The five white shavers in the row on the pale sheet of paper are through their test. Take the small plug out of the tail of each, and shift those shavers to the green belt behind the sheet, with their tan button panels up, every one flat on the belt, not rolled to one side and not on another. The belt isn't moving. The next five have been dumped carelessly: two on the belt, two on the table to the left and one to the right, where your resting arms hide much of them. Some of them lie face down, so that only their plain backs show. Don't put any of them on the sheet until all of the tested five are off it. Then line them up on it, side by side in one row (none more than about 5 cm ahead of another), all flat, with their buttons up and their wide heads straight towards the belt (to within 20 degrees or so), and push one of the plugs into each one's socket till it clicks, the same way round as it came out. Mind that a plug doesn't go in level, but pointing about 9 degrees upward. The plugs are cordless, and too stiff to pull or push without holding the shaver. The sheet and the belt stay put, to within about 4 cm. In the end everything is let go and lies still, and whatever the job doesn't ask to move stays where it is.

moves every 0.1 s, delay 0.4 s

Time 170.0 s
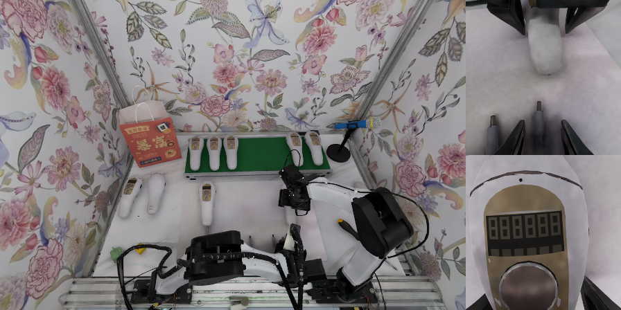C550 R559718363506597521598498482073 L551718326519559579597499477037

R489495509500502507500
R488495512503502507500
R487495515504502507500
R487495517505503507500
R488495516505503506500
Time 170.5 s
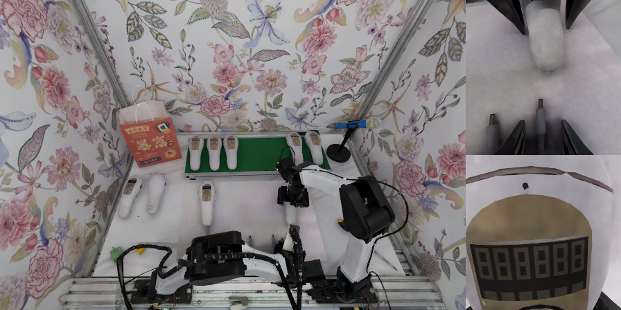C550 R559719362508600503599493484073 L550719326519559578597500476037

R491497513504502505500
R495500508503502503500
R498501504
R498500504
R498500502
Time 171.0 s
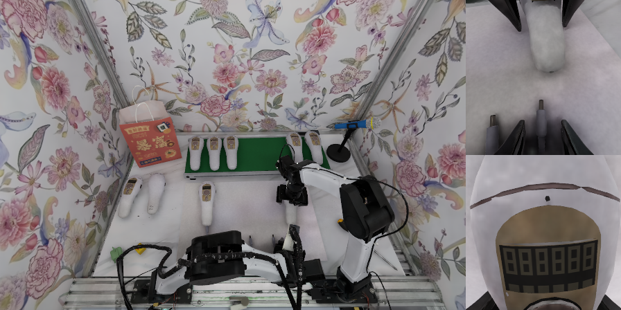C550 R557718364504600504599497484073 L550719326519559578597500476037

R498500502
hold
hold
hold
hold
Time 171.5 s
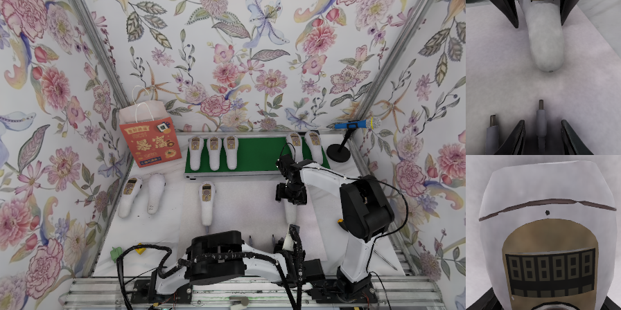C550 R557718365502600505598499482073 L550719326519559578597500476037

hold
R500500499500500500460 L500500500500500500488
R500500500500500500460 L500500500500500500488
R501501499499500500471 L500500500500500500469
R501501499499500500471 L500500500500500500475
R501501499499500500471 L500500500500500500491
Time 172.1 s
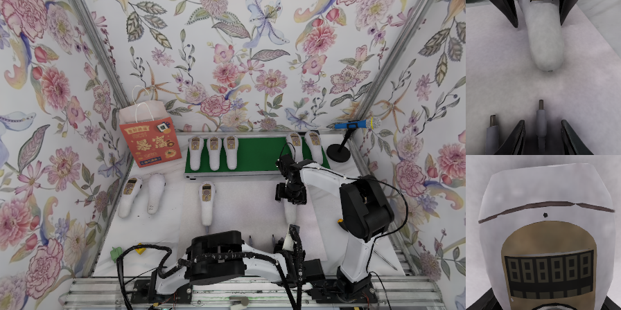C550 R556718366502600506598499482068 L550719326519559578597500476034

L500500500500500500492
R501501499 L500500500500500500492
R501502499 L500500500500500500492
R501502499 L500498500
R501502499 L500496500
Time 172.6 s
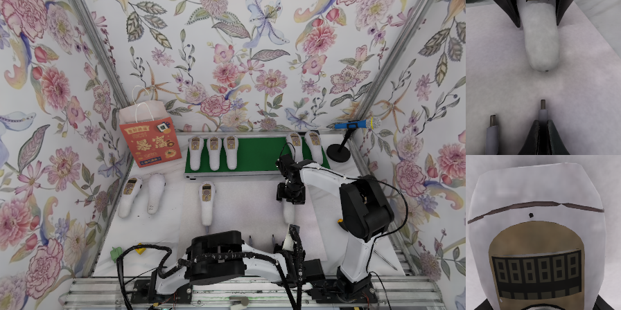C550 R556718366502600506598499482063 L550719326519559578597500476009

R500502499 L502495503502499499492
R501502499 L505493506504497499492
R501502499 L508494510506496498492
R501502499 L510494513509495498492
R501501499 L508494513510494498492
L508494513509494498492
L507495512509495497492
L506495512508495498492
L504496510507496498492
L504495509505496498492
L502496509504497498492
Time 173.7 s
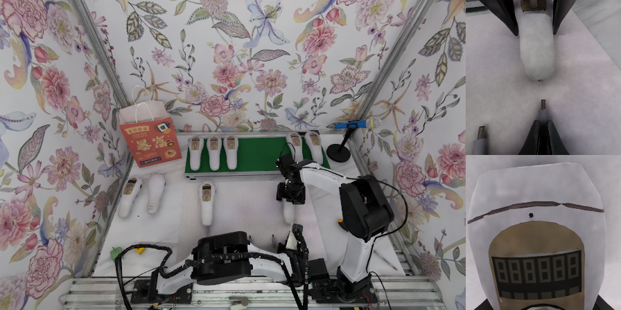C550 R556718366502600506598499482063 L554719329517554583598501480009

L502496508504498498492
L502496507503498499492
L502496505503498499492
L502496503503499499492
L502496503503499499492
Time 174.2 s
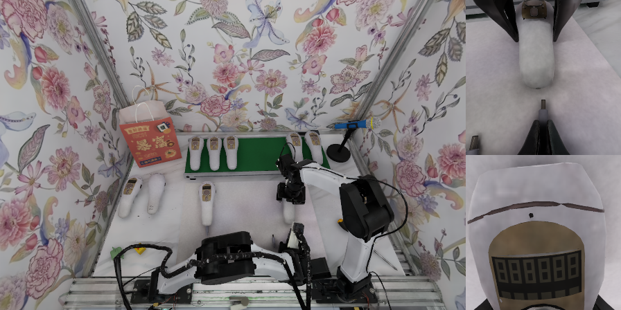C550 R556718366501600506598500482063 L555719331515550585598500482009

L502496503503499499492
L502496503503499499492
L502496502
L502496502
L502496501
L501496501
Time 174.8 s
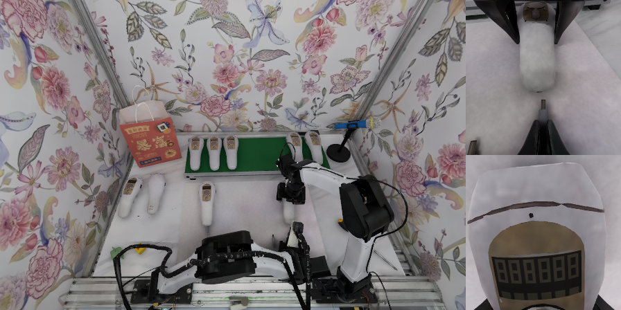C550 R556718366501600506598500482063 L555719332515549586599500483009

L501498500
hold
hold
R500501499 L500500501
R500501499 L499500502499499500492
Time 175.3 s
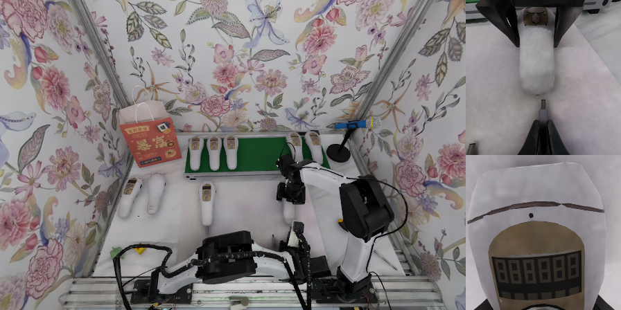C550 R556718366501600506598500482063 L555718332514548587599500484009

L499500502
L498501502
L497502501
L496503501
L496503502
L496503502
L495503503
L495503504499499502492
L494503504
L494504505
R501501499 L494504506
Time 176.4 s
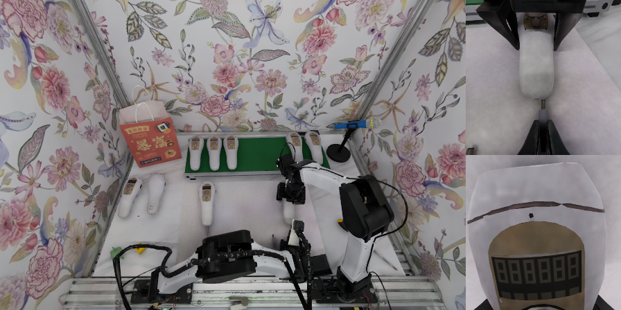C550 R556718366501600505598500482063 L556718333514547587599498485009

R501501499 L493503506499498502492
R501501498 L493504506499498502492
R501501498 L493504506499498502492
R501501498 L493504506499498502492
R501501498 L493504506499498502492
R501501498 L493504506499498502492
R501501498 L493504505499498502492
R501501498 L493503505499498502492
R501501498 L494502504
R501501498 L494501504
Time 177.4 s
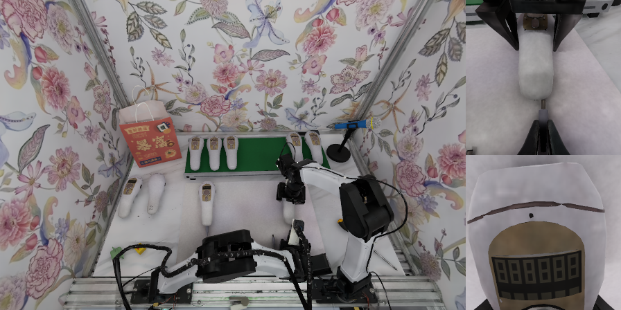C550 R556718366501600506598500482063 L556718334515547587599498484009

R502502496 L496500503
R503502494498499498490 L498500501
R504502494498499497490
R504502493498499497490 L503499497
R504502492497499497490 L504499496
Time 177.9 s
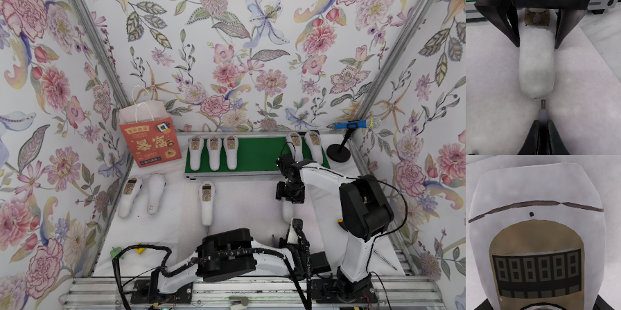C550 R555718367500600507598502481063 L554719335513549586599499486009

R504501492498499498490 L504499496
R504501493498499498490 L504499496
R504501493498499498490 L504499496
R504501493498499498490 L504499496
R504501493498499498490 L504499497
R504501493498500498490 L503499497
R504501493498500498490 L502500498
R504501493 L502500498
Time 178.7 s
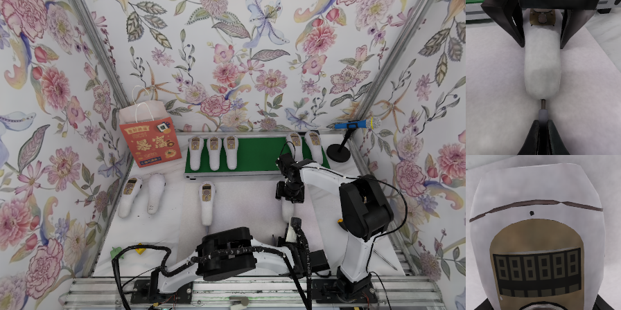C550 R555718368500600508598502482063 L553719336511549587599501487009

R504501493
R504501493
R503501493
R503501494 L500501500
R503501494 L499502501
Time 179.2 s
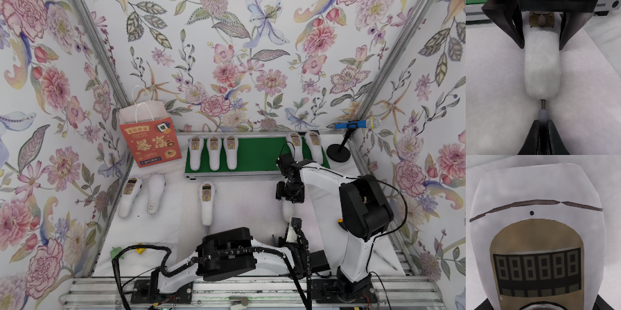C550 R555718368500600508598501483063 L554718336511548587599500487009

R504501494 L499502501499500501492
R504501494498501499490 L499502500
R503501494 L499503500
R503501493 L499503500498501501492
R503501493 L499503500
R503501493 L499504500
R503501494 L499504500497501501492
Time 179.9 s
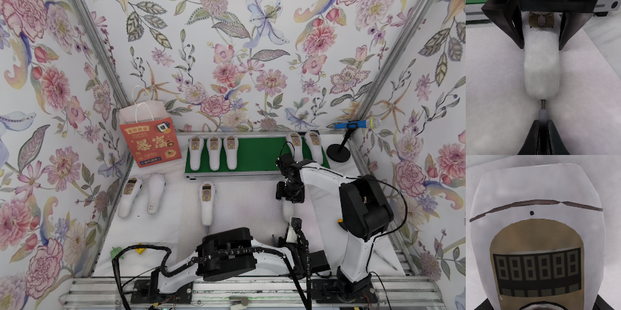C550 R556718368500600508599501483063 L554718336512548587599499487009

R503501494 L499504500497501501492
R503501493 L499504500497501501492
R502501493 L499504500
R502501493 L499503500
R503501494 L499502500
R503501494 L499502500
R503501494 L498501500
R502501493
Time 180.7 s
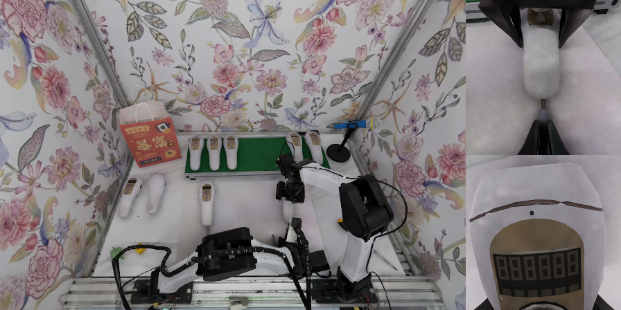C550 R556718368500600508599501483063 L554719336512549586599500486009

R502501493 L498501500
R502501493
R503501494
R503501494
R503501494
R503501494
R503501493
R502501493
R502501493
R503501494
R503501494
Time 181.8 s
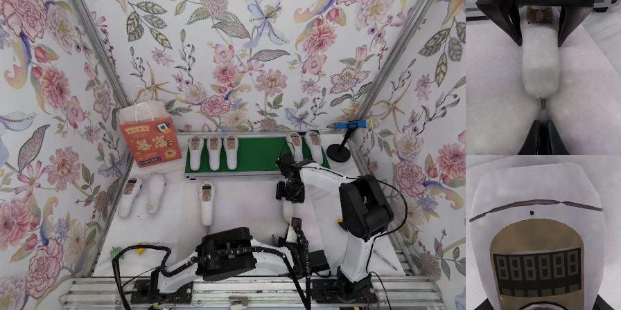C550 R556718368500600508599501483063 L554719336512550586599499486009

R503501494
R502501493
R502501493 L499500501
R502501493 L498500501501499501492
R503501494 L498499501
R503501494 L498499501
R503501494 L499498502502499501492
R503501493 L499498502
R503501493 L499498502
R502501493 L499498502
R502501493 L499497501503499501492
R503501494 L499497501503499501492
R503501494 L498497501503499501492
R503501494 L498496501504499501492
R502501493 L498496501504499501492
R502501493 L498497501503498501492
R502501494 L498497501503498501492
R503501494 L498497501503499501492
R503501494 L500497501
R503501494 L501497501
R503501493 L501497501
R503501493 L501497501
R502501494 L502496501503499499492
